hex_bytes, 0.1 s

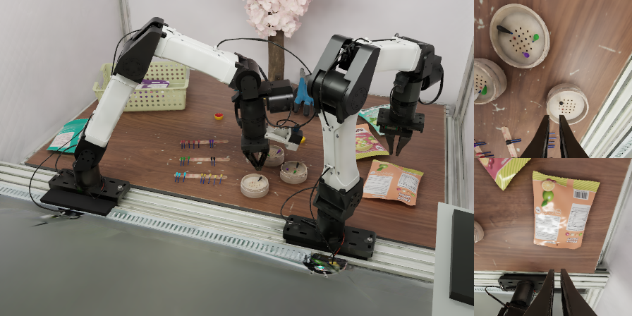R 370 688 1058, 1 100 4, 95 1 -30, 11. L 51 761 1106, 12 99 -1, -5 0 -100, 14. Camera 828, 0 56 83, 100 0 0

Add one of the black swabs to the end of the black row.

800800800800800800E0E7FE7FE804800800800D66
